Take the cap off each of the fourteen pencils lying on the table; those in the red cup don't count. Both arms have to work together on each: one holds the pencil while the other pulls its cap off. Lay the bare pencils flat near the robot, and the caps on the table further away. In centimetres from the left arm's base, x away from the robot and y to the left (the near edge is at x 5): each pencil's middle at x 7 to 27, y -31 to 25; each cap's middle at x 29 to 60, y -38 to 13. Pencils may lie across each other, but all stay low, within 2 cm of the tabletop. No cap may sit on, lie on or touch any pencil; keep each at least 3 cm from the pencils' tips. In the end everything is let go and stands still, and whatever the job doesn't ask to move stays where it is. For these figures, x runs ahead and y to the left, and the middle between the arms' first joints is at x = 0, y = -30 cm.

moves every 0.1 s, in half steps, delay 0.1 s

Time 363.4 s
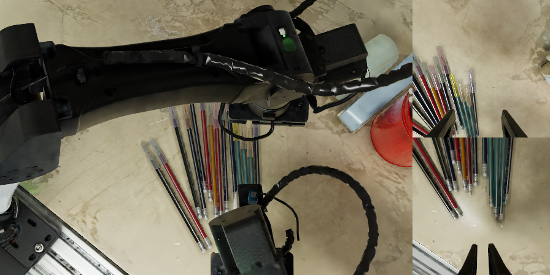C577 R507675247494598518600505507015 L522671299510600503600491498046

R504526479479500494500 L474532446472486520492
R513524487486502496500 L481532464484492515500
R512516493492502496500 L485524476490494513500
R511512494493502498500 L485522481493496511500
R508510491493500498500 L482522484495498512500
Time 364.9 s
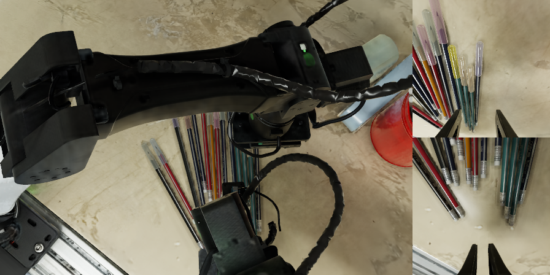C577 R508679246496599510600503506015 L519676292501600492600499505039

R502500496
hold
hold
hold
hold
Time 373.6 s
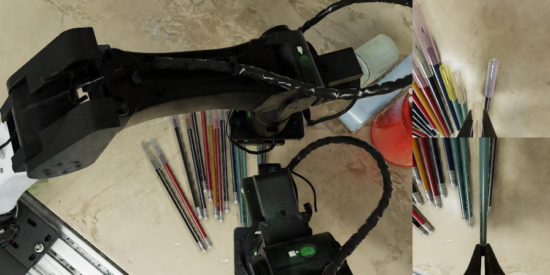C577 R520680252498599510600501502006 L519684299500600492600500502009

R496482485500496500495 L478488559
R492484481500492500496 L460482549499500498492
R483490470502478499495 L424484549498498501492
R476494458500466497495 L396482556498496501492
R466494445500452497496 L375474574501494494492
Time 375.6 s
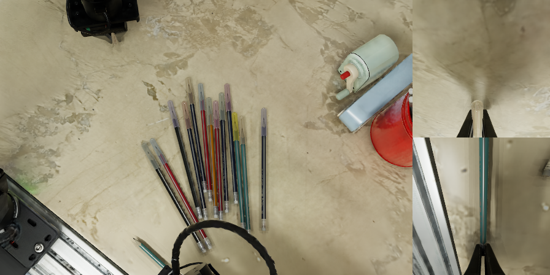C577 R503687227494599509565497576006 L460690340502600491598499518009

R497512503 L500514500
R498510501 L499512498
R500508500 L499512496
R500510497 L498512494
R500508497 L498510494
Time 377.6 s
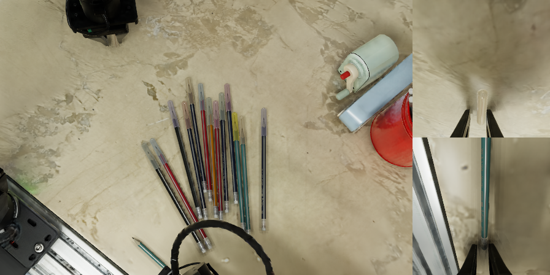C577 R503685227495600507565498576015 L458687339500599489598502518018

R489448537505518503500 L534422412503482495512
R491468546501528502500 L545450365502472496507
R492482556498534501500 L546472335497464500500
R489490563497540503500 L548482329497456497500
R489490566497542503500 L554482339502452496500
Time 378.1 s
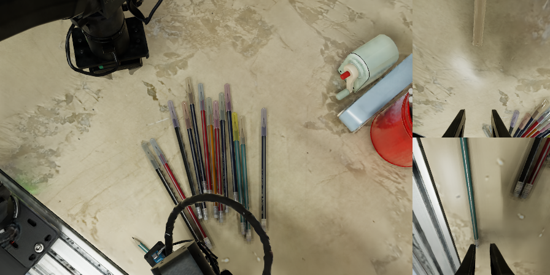C577 R499680237495600509575498566019 L467680310499600491596503526029

R488490561500538503500 L552484364504450492500
R489492556500536503500 L549488383504450492500
R496502539501526502500 L538500423502458493500
R503512532501520502500 L528508452502464493500
R505516525501514502500 L522514479501474494500
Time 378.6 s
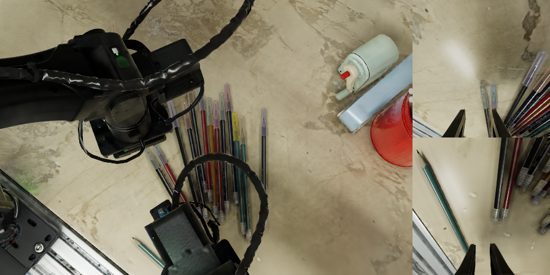C577 R498682243496600508584499554019 L474680290502600492591502541029

R503518523504510502500 L515516490501482494500
R501514520504506502500 L515512496501488494500
R503508516504506502500 L511510494499492496500
R505506512 L509504495499494496500
R506504508 L506498495
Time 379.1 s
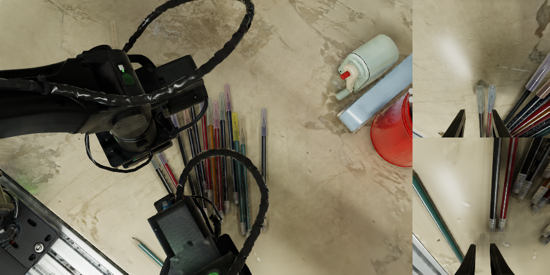C577 R498684246495599509586499552019 L475684290504600494588500548029

R505502506 L505496496
R507502505 L503496495
R505502506 L502496493
R504502505 L502496493
L502496496
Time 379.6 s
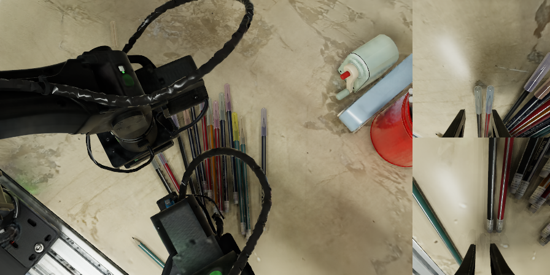C577 R498685246495600509586500550019 L475684289505600494587499549029

L500496497
L500496500
L500496500
hold
hold
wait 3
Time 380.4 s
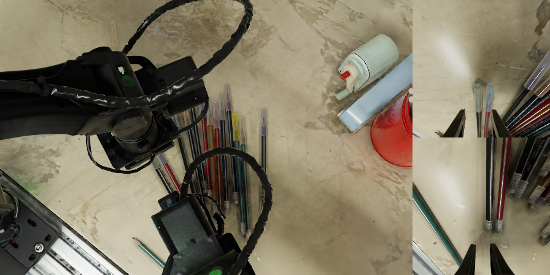C577 R498685246495600509587500550019 L476683289505600494587498549029

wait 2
R503504503
R505508503
R505516503
R507524502
R501520507
R494512515500498500500
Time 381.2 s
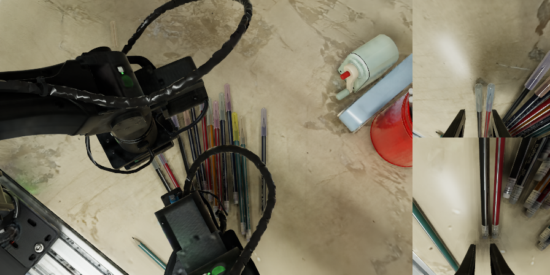C577 R499687247495599509588500548019 L476683289505600493587499549029

R483504530
R474494547507496502500
R476498540504496502500
R485502525
R492504512
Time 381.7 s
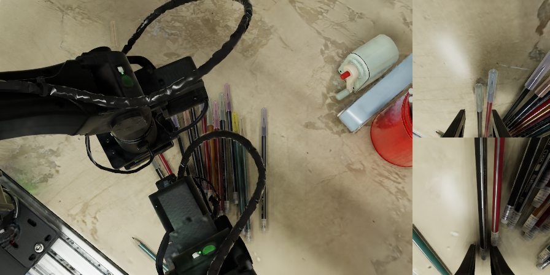C577 R496688253495599511588500548019 L475683289505600493587499549029

R495506507
R497506503500496500482
R497506503500496500482
R499486498500496500494
R499466496500498500495
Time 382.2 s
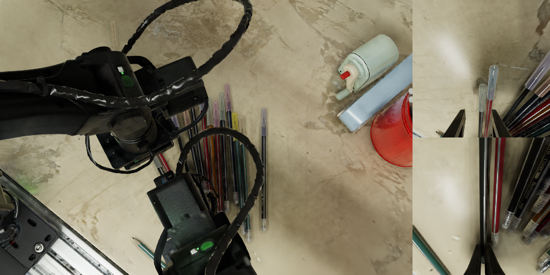C577 R496688254494599511588500548006 L475683289505600493587499549029

R501436489499496498495
R502406483499498498495
R505402481
R506408479
R506448482
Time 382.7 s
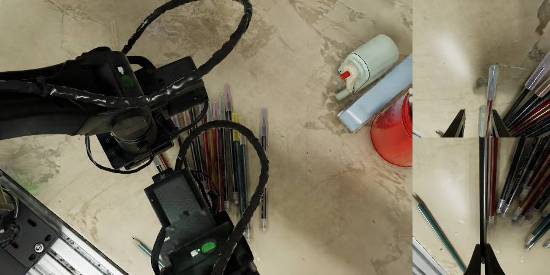C577 R496678253494599510588500548006 L476683289505600493587499549029

R504480489
R500508500
R498524507
R498524507
R500522503
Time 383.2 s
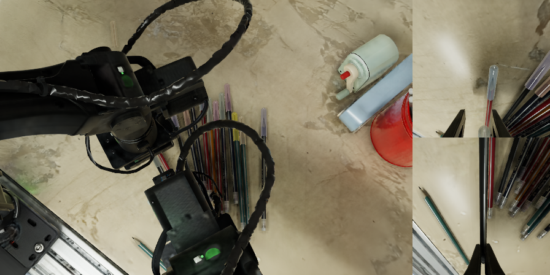C577 R496678252495599509588500548006 L476683289505600493587499549029

R499512498
R500506497
R499506496
R502506496
R502506496
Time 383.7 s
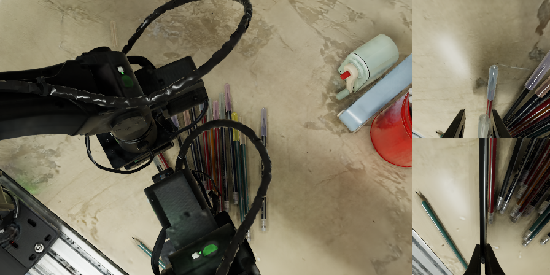C577 R496679253495599510588500548006 L476683289505600493587499549029

R502504496
R500502497
hold
hold
hold
R502496499 L500500500500500500471
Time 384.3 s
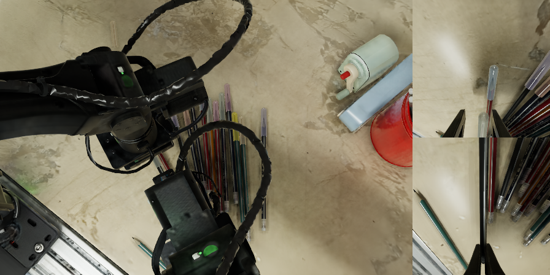C577 R496679252495599509588500548006 L476683289505600493587499549029

R502490499 L500500500500500500471
R503490500 L497500503500500503488
R501490502 L494500505500500503492
R500490503 L485500520500500503492
R500490503 L478498533498502501492
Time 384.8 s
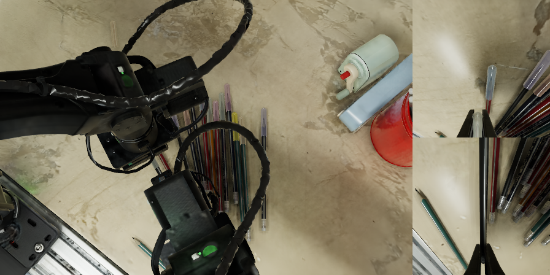C577 R496679252494599509587500550006 L475683290505600494587498549009

R505488496 L471498547
R506486492 L469496551
R510486481500498497495 L477496563500510500492
R513486471500494497495 L483496574498518501492
R523488450500482497495 L486500602498528501492
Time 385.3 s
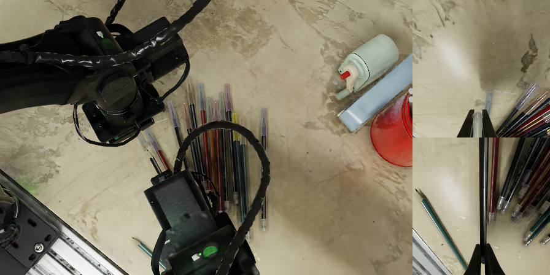C577 R497679251496600509587499550006 L470681302506600495587497550009

R526484437502472499495 L481508622498538504492
R527480426506462501495 L475512637498544504492
R524480426507456502495 L473512644498550504492
R520496429508454501495 L474520630498550504492
R516510438507456502495 L476528616497548505492
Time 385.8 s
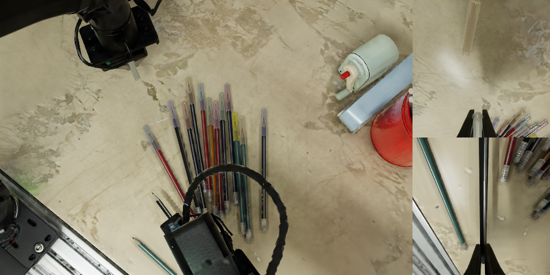C577 R505680235497600506574498567006 L468681334507600494595496532009

R508528460507466502495 L479540569495538507492
R500538482507476502495 L484546537495530507492
R490536500509484505495 L486546509495520507492
R486534509509490505495 L490544503497512505492
R486524511508494506514 L495538504498508504514
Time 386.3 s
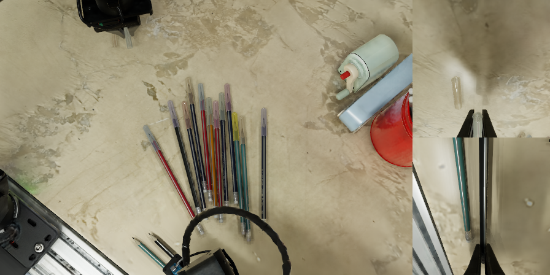C577 R507686230497600507566497575006 L465686340505600491598497519009

R489516506504496505509 L495534504498504504510
R489492506504496505506 L496512501498504504507
R493474504 L496490501
R492454509503500503500 L498464488498500504500
R487434519503504503500 L502440477501498504500
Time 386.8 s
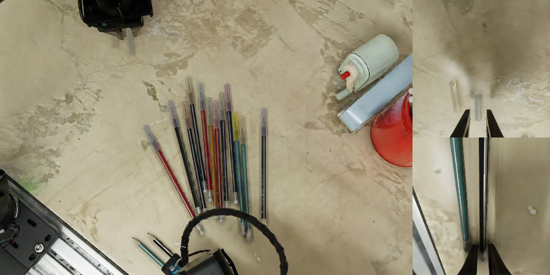C577 R507687230497600507565497576014 L466685341504599491598498518018

R475436549504514505506 L511446429501486504512
R468452568502526506506 L520456385503478503512
R462476586499538506500 L529480339500468503507
R461496594495546504500 L530500318497458505500
R464502592495548504500 L534512333498452501500
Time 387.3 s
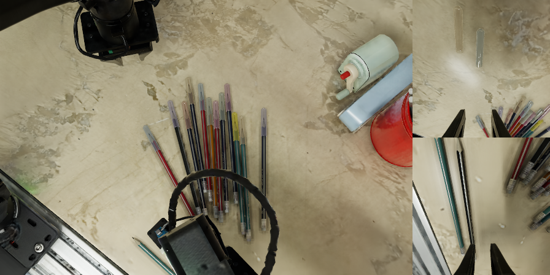C577 R499680247495599510576497564020 L470676313502600491596500526029

R465498590497548505500 L537516353500450500500
R478506562497536505500 L531524405502456499500
R489516540497526503500 L527532444502464499500
R500524516497516503500 L519540479502472499500
R499524511498510501500 L513542494502480499500
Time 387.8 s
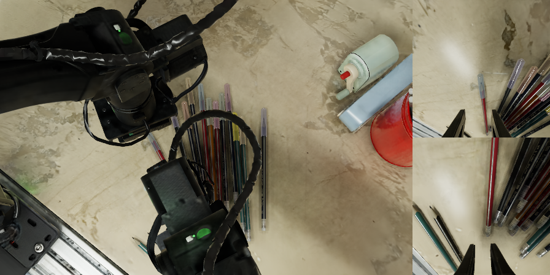C577 R496683256497600508586499551020 L475678296504600492591500542029

R497516513501508504500 L509538498502488499500
R496512511503506503500 L506534498501494502500
R496508508 L500528497
R495506504 L499524496
R497506503 L495524497
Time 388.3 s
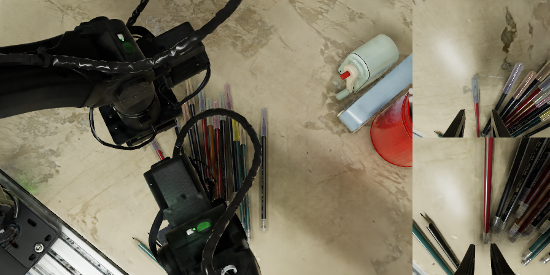C577 R496684258496600509587499549020 L477680297507600494589497546029

R498506501 L493524495
R497506500 L493522495
R499504498 L493518495
L497510500
L498504501
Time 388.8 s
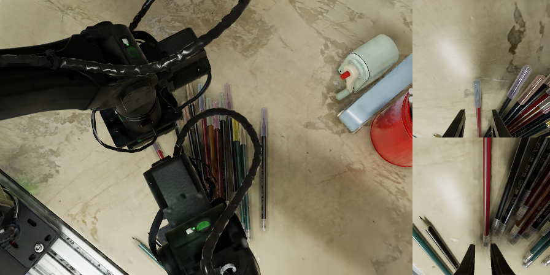C577 R496685258496599509588499548020 L477683296505600493589499546029

hold
hold
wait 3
R501504502
R500508503
R501516504
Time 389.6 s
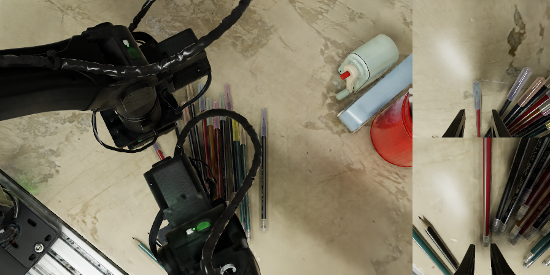C577 R496685258496600509588499548020 L477683296505600493588499547029

R502522506500502500500
R501522504
R501520504
R498514504
R498514504
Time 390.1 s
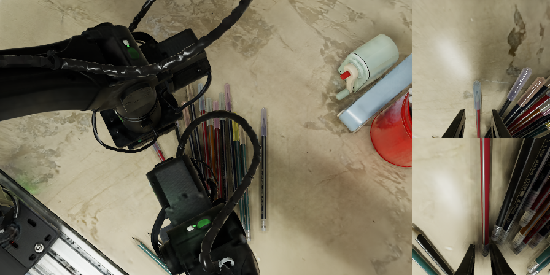C577 R496688258497600508588499547020 L477683296505600493588499547029

R498514504501500502480
R498514504501500502480
R501494502500500500494
R502474496500500500495
R502442493500500500495
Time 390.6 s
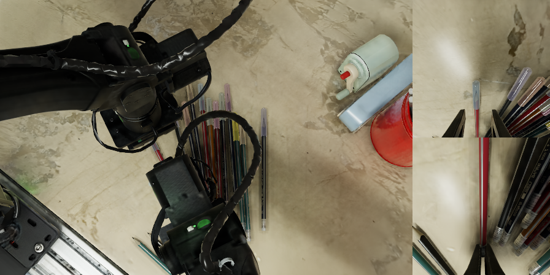C577 R495688258496600509588500547006 L477683296505600493589499547029

R501410492500500500495
R501398492
R500396497505500503495
R500430500507500502495
R501462502
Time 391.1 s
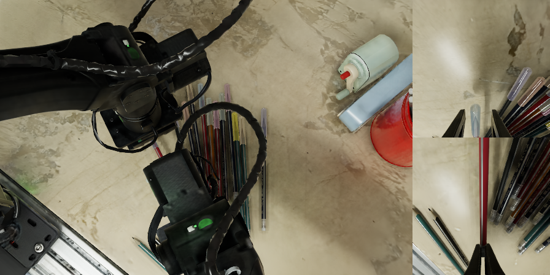C577 R496678257496600508588500547006 L477683296505600493589499547029

R499494508
R498510517
R497510515
R497510513
R498506507
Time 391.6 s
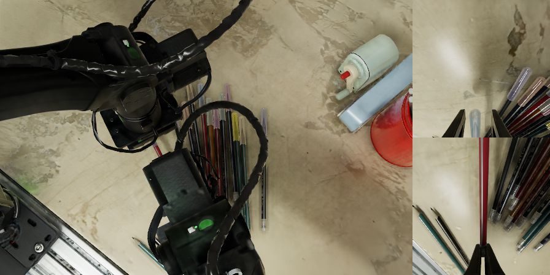C577 R496680258496600508588500547006 L477683296505600493589499547029

R499500506
hold
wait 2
R500494503 L500500500500500500471
R501490502 L500502500500500500471
R501490502 L498500504500500500488
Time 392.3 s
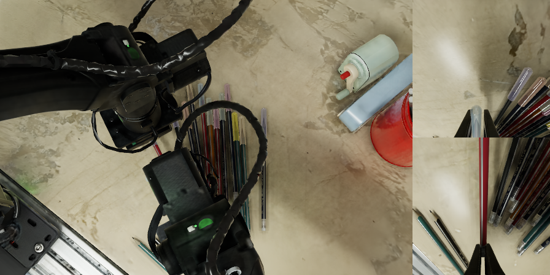C577 R496680258496600509588499547006 L476683296504600493589499546009

R497490503 L498500507499500498492
R497490503 L491500523499500498492
R497490503 L482498538499500498492
R500488497 L476496553
R502484493 L476494556
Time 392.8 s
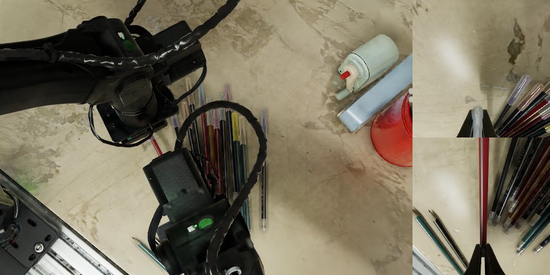C577 R496680258496600508588499548006 L473683301504600493588499548009

R509484480501494502495 L485494561500512500492
R516484466503488500495 L496492568500522500492
R532482432503472500495 L507490587500534497492
R543474410508456501495 L512488604502542496492
R548484401511446501495 L511496608503546495492
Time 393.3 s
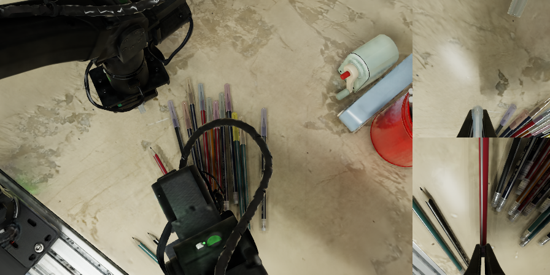C577 R503681245498600505581499558006 L472684316503600491593501537009

R545496404511442501495 L507504600503548495492
R529518438511452501495 L503516570503540497492
R516534466510464502495 L501522548502530499492
R502534496510476502495 L503520529503518497492
R495530509511486504495 L507518525505510496492
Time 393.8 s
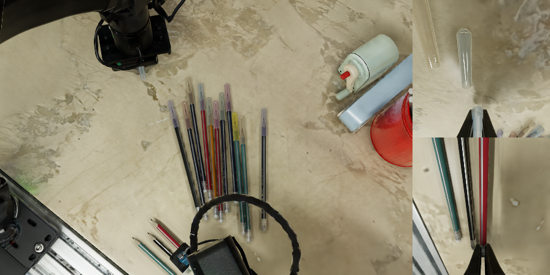C577 R509686232498600505567498575006 L471688325500599488598502520009

R493516516509492505514 L512508527508506494514
R495512512507496502509 L510506525509502495509
R496490508504496502507 L508484522507502496507
R497474503 L506464521507500496500
R493452511501506502500 L516438510506500495500
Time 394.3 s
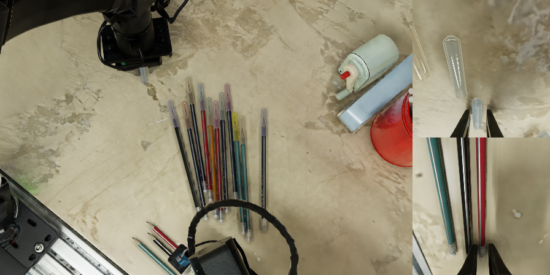C577 R509688233496600509565496576015 L472689325500599488598502517018

R489432524501516502500 L524414501506500495500
R472434567502548506500 L553418467508502494512
R464452594499576508500 L579432433508502494512
R461482607494598508500 L596458406505500496507
R464502607489608509500 L599476403503496497500
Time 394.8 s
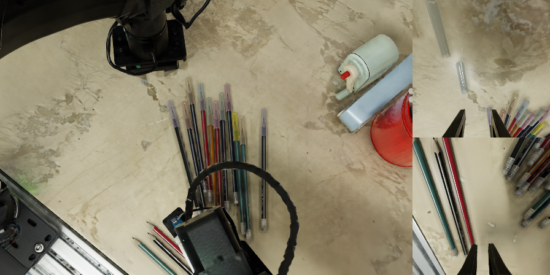C577 R502680250495599511587498550015 L483680313499599489599502510029

R475510577491588508500 L577490437503490495500
R485512551495566507500 L556502467505486493500
R498516520495540504500 L536516494503486495500
R500520510497522503500 L526524507503488495500
R498512510501512502500 L520522509503490495500
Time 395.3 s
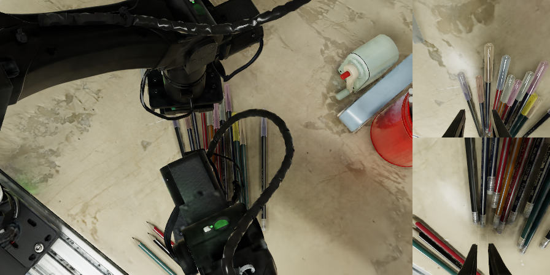C577 R500684258497600508598501520015 L491681305499600490599502513029

R496506511503508503500 L518516509502494493500
R496502508503504503500 L515508506502496493500
R495502504 L515504506503496495500
R497502503 L512504505
L511504504
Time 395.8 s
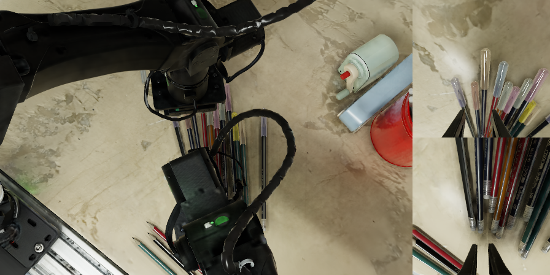C577 R500685259497600509598501518015 L492683306500600491599501514029

L509504505
L508504504
L505502503
hold
hold
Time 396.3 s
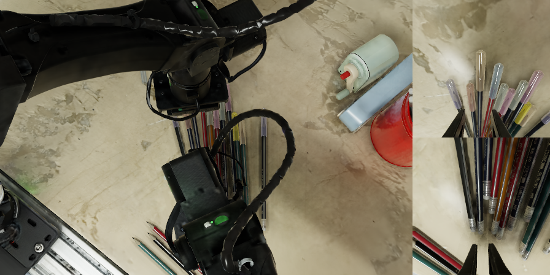C577 R500685259497600509598502518015 L493683306502600492599499516029

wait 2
R500504500
R500510500
R500516500
R500524497
R499518506500500500500
R496510517503500500500
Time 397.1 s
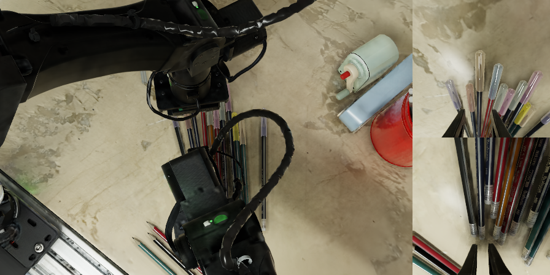C577 R499687260496599509598502518015 L493683306502600492599499516029

R493502532
R488494549
R490496544
R496502529
R500504510
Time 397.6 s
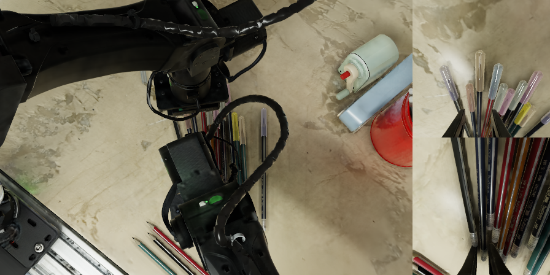C577 R498688266495599512599503516015 L493683306502600492599499516029

R501506504
R500506503502498499486
R501506502499498498486
R500486497499498498495
R502466493499498498495
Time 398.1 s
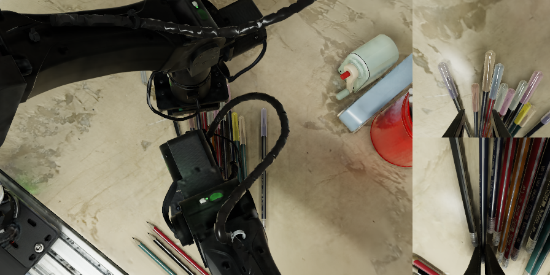C577 R498688267495599512599503516006 L493683306502600492599499516029

R503436487499498498495
R503410482499498498495
R503402482
R503402482503498500495
R504434489
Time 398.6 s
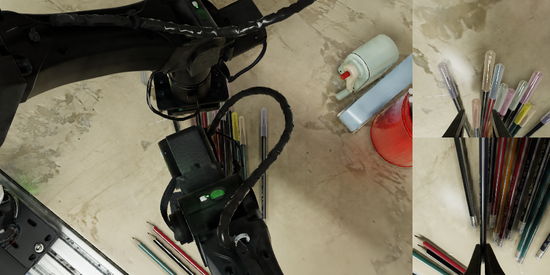C577 R499680265496599509599502516006 L493683306502600492599499516029

R502468493
R501498502
R499514508
R499514508
R499516506
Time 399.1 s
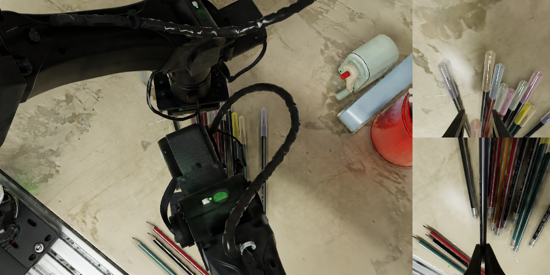C577 R499678265496599510599502516006 L493683306502600492599499516029

R500510500
R500506497
R501506494
R501506494
R501504494
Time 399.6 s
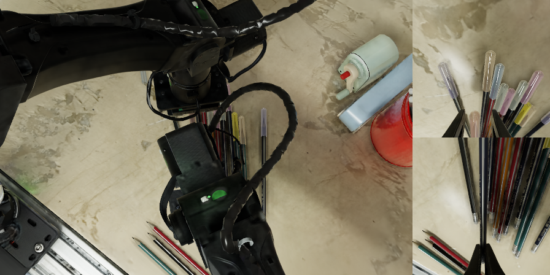C577 R499680265496599510599502516006 L493683306502600492599499516029

hold
hold
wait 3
R500494500 L500500500499500498471
R501488502 L500500500499500498471
R500488500 L500500503499500498488
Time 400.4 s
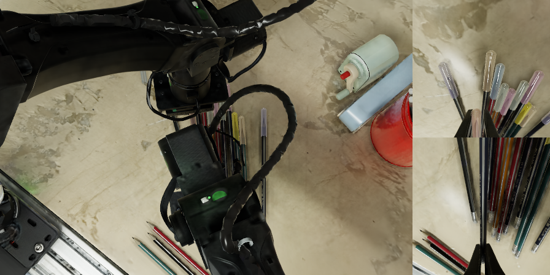C577 R499680265497600509599501517006 L493683306501600492599500516009

R498488501 L501500507500500500492
R497488503 L499498527500500500492
R497488503 L497498541500502500492
R497486497 L494496559
R500484490 L489496566
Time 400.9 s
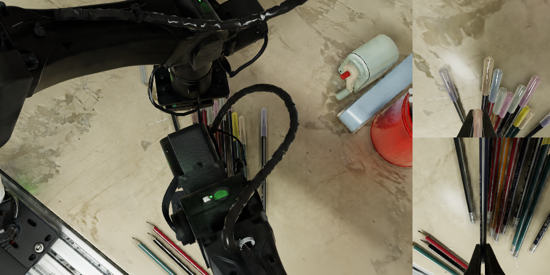C577 R499680265497600510599501516006 L492684312501600492599500516009

R505484475500490500495 L475494567
R511484460502480499495 L459494567
R526484424502450496495 L435494582499502498492
R537480403506426495495 L417498594
R542486391509408495495 L412506601499502498492
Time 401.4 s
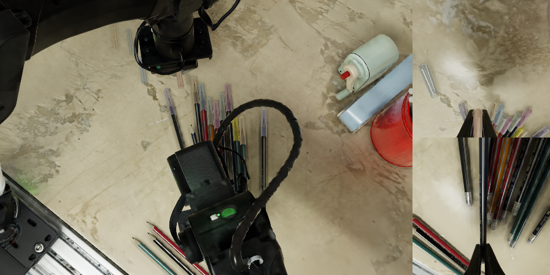C577 R504680254499600506595499533006 L484683327502600492598499519009

R542496393513398497495 L412514598
R529520425512412498495 L436524570498508501492
R516536450510430500495 L457532548498510501492
R503542487511456501495 L479532522500510500492
R495540504511474504495 L495530509502508499492
